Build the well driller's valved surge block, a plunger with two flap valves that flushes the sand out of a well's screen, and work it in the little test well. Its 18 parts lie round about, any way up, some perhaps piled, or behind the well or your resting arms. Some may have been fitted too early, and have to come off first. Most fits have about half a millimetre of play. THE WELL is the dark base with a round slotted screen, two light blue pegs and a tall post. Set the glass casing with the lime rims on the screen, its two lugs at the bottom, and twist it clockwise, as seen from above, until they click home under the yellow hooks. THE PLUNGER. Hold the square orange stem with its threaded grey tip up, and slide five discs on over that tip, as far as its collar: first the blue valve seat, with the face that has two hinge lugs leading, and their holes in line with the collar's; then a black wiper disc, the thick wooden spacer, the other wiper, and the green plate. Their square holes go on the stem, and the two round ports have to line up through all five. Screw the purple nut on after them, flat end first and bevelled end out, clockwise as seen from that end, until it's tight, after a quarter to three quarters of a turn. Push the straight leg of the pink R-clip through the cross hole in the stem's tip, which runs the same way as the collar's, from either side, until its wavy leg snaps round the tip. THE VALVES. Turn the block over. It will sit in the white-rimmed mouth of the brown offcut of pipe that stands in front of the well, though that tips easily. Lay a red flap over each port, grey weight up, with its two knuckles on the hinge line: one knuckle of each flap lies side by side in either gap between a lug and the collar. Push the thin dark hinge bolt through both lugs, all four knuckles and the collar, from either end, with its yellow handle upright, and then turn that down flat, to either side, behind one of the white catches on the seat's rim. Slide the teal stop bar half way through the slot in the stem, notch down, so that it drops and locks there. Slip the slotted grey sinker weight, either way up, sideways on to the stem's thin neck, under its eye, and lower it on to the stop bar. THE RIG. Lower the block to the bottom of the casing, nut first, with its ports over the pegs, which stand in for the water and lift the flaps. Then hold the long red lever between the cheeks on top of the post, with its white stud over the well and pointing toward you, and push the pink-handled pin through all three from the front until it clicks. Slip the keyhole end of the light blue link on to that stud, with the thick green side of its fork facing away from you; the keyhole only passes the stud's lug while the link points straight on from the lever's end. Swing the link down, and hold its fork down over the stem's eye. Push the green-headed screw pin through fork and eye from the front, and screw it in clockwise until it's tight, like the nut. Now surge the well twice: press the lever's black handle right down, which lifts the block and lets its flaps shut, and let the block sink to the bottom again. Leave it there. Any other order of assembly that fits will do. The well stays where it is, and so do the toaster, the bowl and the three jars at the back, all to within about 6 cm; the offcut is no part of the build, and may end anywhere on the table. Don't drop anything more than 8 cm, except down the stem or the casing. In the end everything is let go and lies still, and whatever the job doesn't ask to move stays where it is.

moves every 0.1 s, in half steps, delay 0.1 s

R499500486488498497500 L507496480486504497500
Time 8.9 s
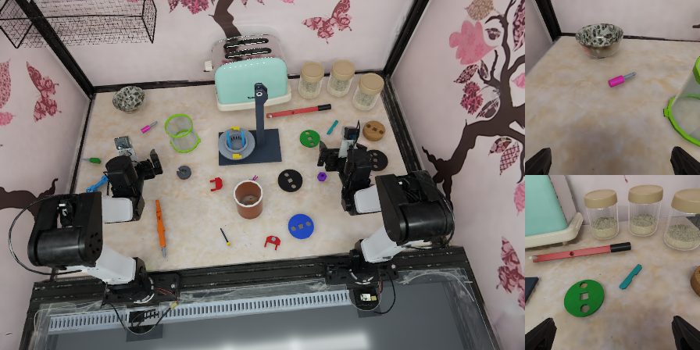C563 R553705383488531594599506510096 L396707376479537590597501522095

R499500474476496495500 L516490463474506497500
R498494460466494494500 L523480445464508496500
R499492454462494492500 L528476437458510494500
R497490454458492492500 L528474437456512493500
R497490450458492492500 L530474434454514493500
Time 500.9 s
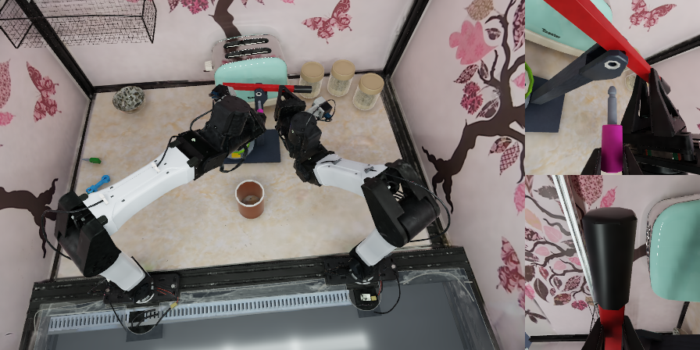C563 R510658397480493598490599505016 L496661374544547577569428505015

R500508500
R500512500
R500512500
R500508500
hold
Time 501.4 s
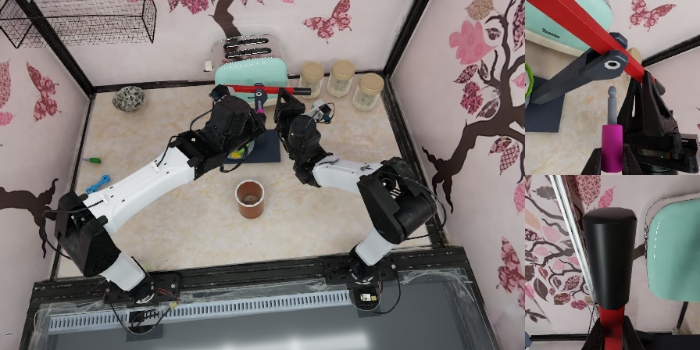C563 R510660397480492598490599506016 L496661374544547577569428505015

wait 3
L500498506
R500502500 L499498512
L499498516502502500490
L497498520
L493498522
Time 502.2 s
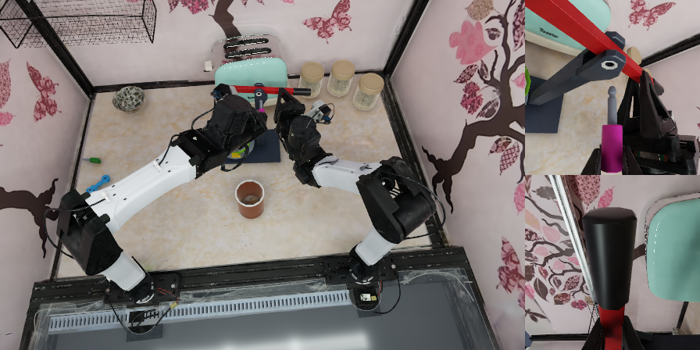C563 R509661397480492598490599506016 L496662375544547576569428505015

L493494526
L493492518504502498490
L495490514
L498490508
L498490506
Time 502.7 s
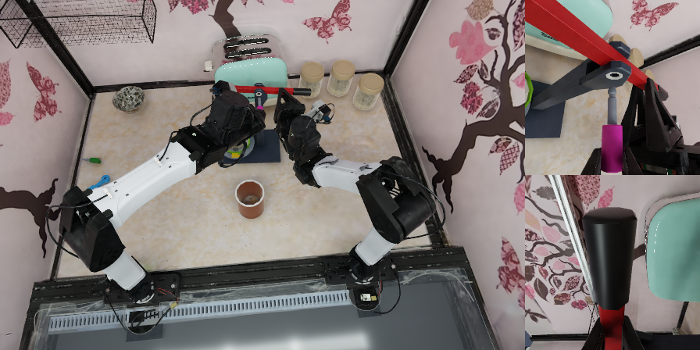C563 R509661397480492598489599506016 L495662378544548576570429504015

L498490508
L498490508
L498490506
L500492504
L500494502
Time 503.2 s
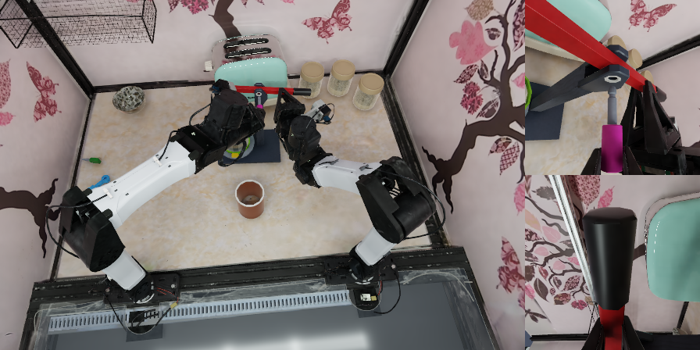C563 R509661397480492598489599506016 L495662379545547576570428503015

hold
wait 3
L498500494
L497502488
L497502486
L497502486
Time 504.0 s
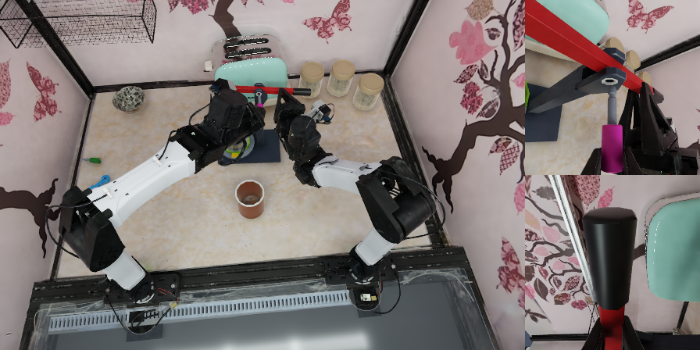C563 R509661397480492598489599506016 L495661379545546577569428503015

L497500488
L496496494
L496496498
L496494498
L496494498
L496494498
L496494498
L496494498
L496494498
L496494498
L496496498
L496496498
hold
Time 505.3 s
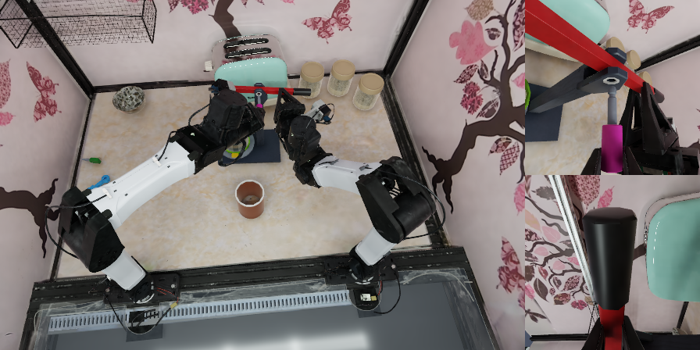C563 R509661397480492598490599506016 L495661379545546577569428503015

hold
L500506500
L500506500
L500506494
L501506488
L501506486
L502500494
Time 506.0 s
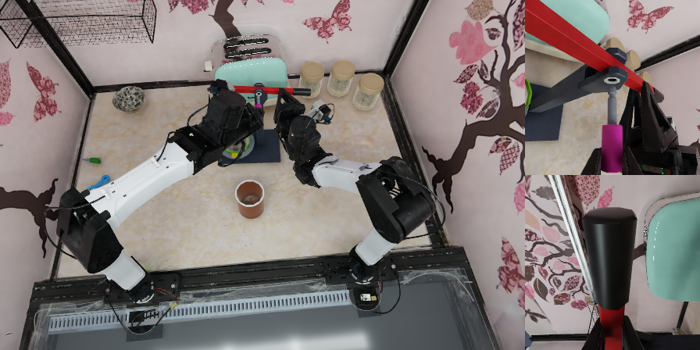C563 R509661397480492598490599506016 L494661378545546577569428503015

L502498504
L504498508
L506498506
L506498506
L506498506
L506498506
L506498506
L504502504
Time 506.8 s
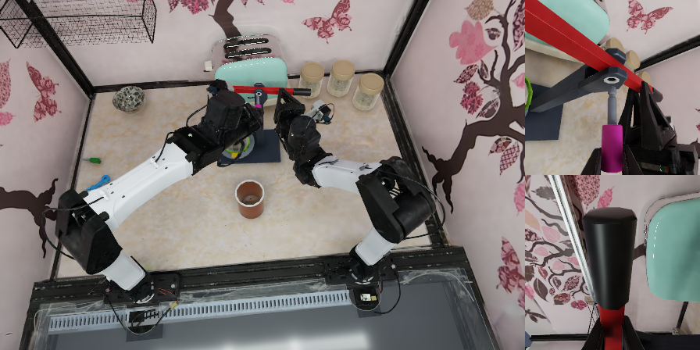C563 R509661397480492598490599506016 L494660378545545577569427502015

L502510504
L502516502
L502512502
L500506500
hold
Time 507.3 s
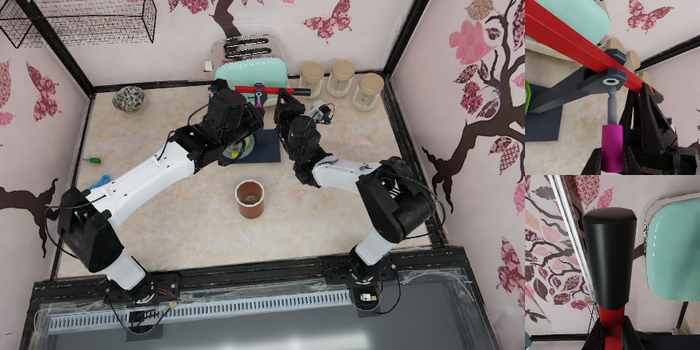C563 R509661397480492598490599506016 L495661379545546576569428503015

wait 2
L500498504
L500498508
L499496510
L501498512
L501502514
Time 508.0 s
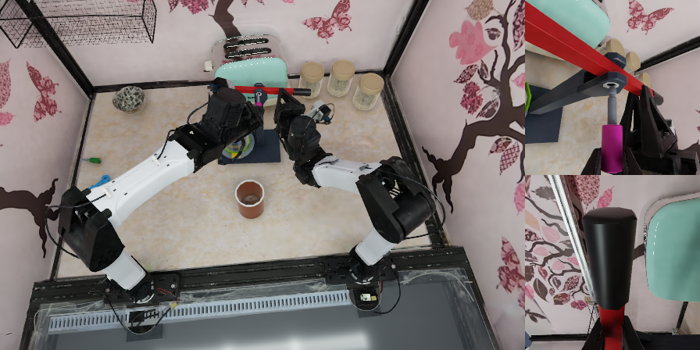C563 R509661397480492598490599506016 L494661380545546577569428503015

L501504514
L501504512
L499504510
L497502510
L495502512
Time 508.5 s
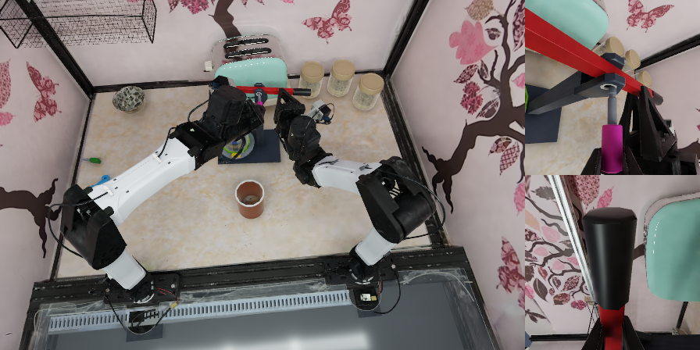C563 R509661397480492598490599506016 L495661380546547576569428502015

L495502512
L497500510
L497500510
L495500510
L495500510
L495498510
